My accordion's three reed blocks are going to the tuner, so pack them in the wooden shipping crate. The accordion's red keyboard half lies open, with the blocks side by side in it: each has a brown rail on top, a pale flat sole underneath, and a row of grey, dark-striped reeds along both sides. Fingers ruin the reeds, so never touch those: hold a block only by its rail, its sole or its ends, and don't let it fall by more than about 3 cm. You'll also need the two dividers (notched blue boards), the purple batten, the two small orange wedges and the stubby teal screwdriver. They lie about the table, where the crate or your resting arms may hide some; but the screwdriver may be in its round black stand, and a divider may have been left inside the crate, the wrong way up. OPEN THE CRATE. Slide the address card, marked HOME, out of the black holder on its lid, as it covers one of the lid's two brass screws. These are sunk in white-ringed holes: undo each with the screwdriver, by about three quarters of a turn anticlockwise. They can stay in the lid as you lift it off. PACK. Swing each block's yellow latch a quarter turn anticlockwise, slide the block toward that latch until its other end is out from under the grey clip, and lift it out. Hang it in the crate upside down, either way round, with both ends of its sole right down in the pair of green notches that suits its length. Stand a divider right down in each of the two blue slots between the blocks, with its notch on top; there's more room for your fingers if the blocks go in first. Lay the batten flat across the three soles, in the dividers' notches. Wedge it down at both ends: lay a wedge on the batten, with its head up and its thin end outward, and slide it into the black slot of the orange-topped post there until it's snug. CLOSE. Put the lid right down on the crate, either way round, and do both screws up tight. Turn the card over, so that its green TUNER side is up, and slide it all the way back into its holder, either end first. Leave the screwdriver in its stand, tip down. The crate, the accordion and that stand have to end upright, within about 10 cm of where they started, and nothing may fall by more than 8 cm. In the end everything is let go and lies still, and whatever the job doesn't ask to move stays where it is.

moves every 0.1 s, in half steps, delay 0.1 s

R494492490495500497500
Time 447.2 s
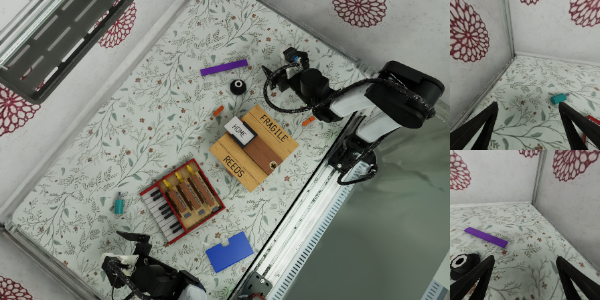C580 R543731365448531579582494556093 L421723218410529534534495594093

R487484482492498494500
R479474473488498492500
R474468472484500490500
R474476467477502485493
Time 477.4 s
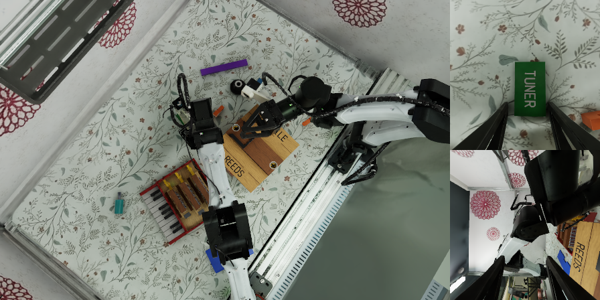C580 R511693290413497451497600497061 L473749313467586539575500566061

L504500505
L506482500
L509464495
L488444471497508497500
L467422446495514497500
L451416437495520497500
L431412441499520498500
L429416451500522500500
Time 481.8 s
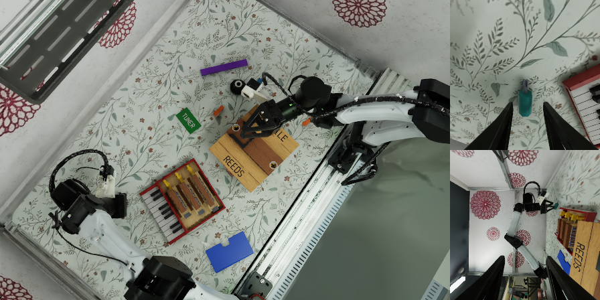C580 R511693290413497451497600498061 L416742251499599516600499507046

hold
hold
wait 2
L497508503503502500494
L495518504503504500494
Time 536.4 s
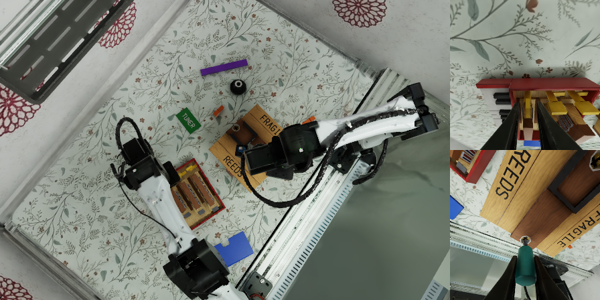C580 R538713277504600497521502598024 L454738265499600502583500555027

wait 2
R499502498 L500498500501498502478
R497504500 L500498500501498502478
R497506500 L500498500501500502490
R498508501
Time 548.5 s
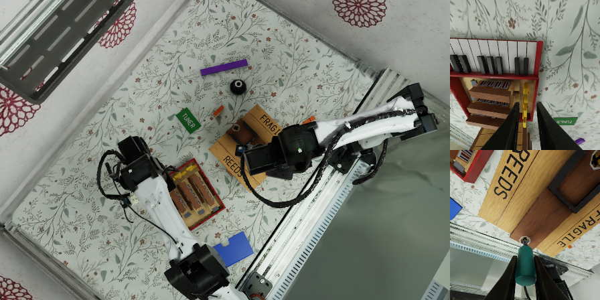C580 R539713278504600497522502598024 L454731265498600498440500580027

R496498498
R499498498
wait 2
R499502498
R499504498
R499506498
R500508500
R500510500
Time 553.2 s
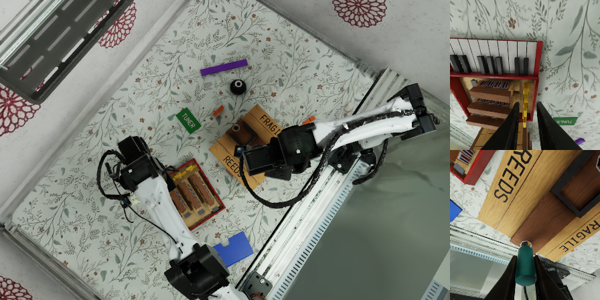C580 R538716277503600497521502598024 L454731265498600498440500580027

R503478500
R497478500
R496478498
R497478500
R497478500
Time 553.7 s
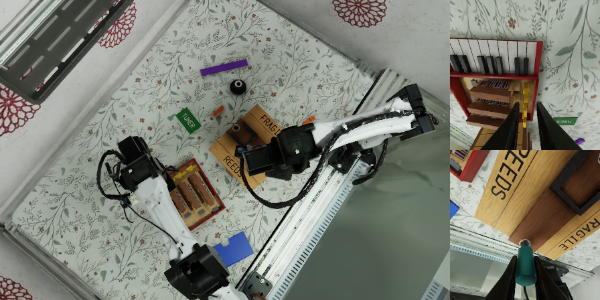C580 R539716278505600498521501598024 L454731265498600498440500580027

R496480498
R493484498
R494490500
R496494498
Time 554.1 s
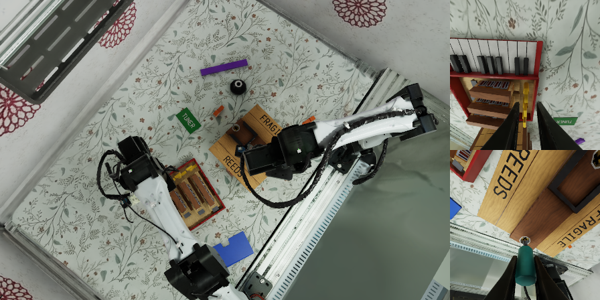C580 R539713277505600498521501598024 L454731265498600498440500580027

R497496500
R497496500
R497496500
R497498500
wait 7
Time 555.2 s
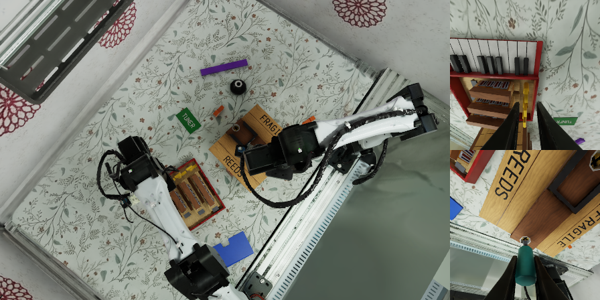C580 R538713277504600497521502598024 L454731265498600498440500580027

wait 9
R500504500
R500506500
R500508500
R501510502
R503512500
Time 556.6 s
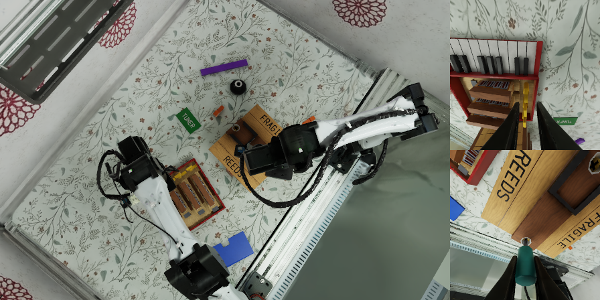C580 R538713277503600497521502598024 L454731265498600498440500580027

R503510500500504497490
R503508500499506498490
R503510500499510498490
R503510500502512499490
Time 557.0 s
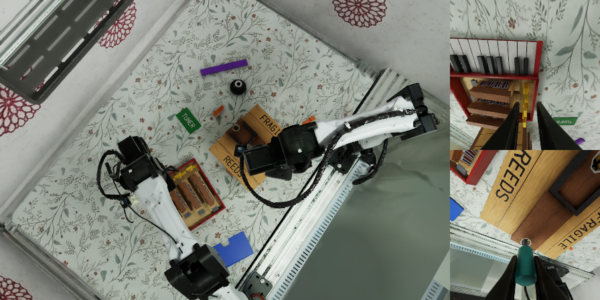C580 R538714277503600497522502598024 L454731265498600498440500580027

R503508500502512499490
R501508502500514500490
R503508500500500500490
R503508500499488498490
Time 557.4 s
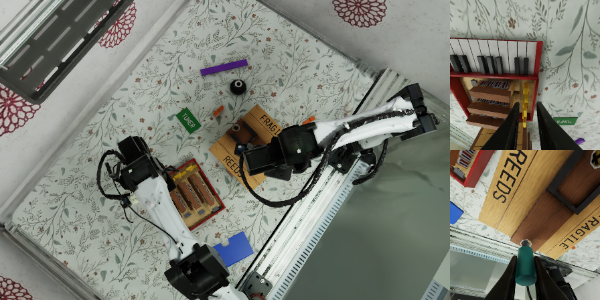C580 R538715277503600497526502597024 L454731265498600498440500580027

R503506500500476500490
R503506500502468499490
R503508500502486499490
R501508502500508497490
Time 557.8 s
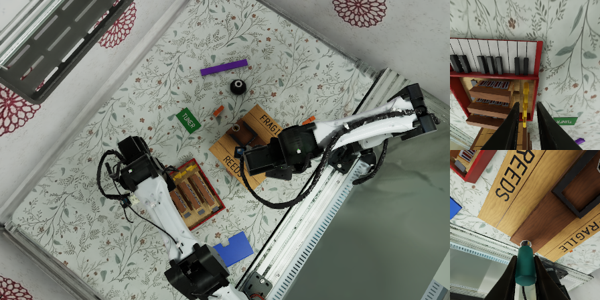C580 R538715277503600497518502598024 L454731265498600498440500580027

R503508500500512497490
R503508500500510497490
R503508500500506497490
R504508502
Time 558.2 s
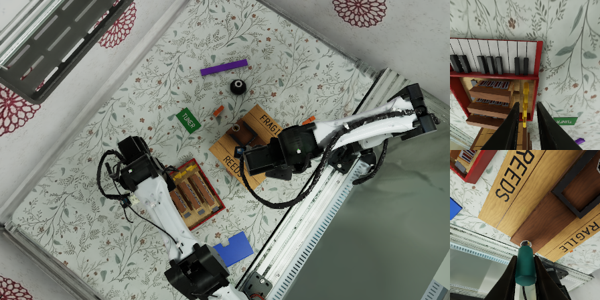C580 R538715277503600497519502598024 L454731265498600498440500580027

R504508502
R504508502
R503506500
R503506500
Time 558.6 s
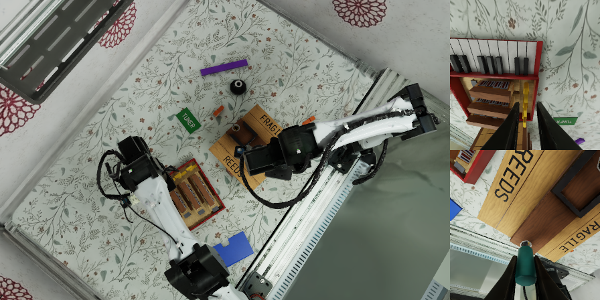C580 R538716277503600497520502598024 L454731265498600498440500580027

R503506500
R501506502
R501506502
R503506500
R503506500
R503506500
R501506502
R501504502
R503494500
R503484500
R503474500
R503464500
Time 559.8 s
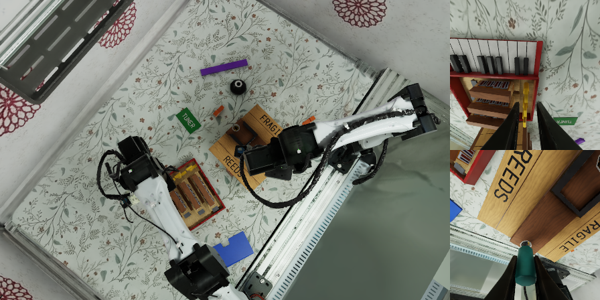C580 R538716277503600497521502598024 L454731265498600498440500580027

R499466498
R496474498
R497482500
R496484498
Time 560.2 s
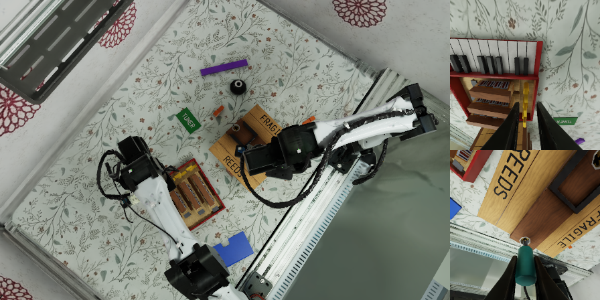C580 R539714278505600498521501598024 L454731265498600498440500580027

R496484498
R496484498
R496484498
R496484498
R495484497
R495488497
R497494500
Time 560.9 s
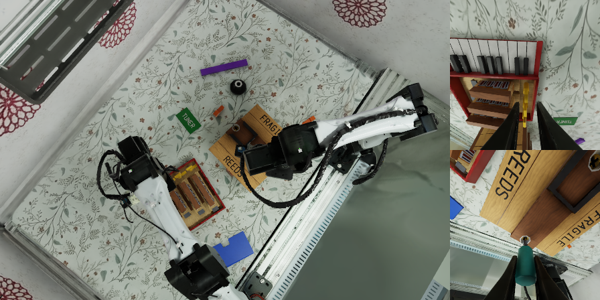C580 R538712277504600497521502598024 L454731266498600498440500580027

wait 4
R499502498
R500506500
R500508500
R501512502
R500514500
R501516502
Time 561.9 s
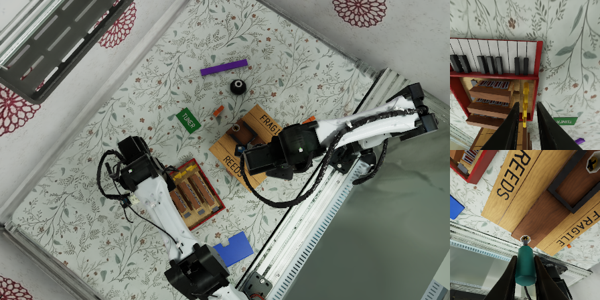C580 R538712277504600497521502598024 L454731266498600498440500580027

R503516500
R503516500
R502514499500502500490
R500512500498504501490
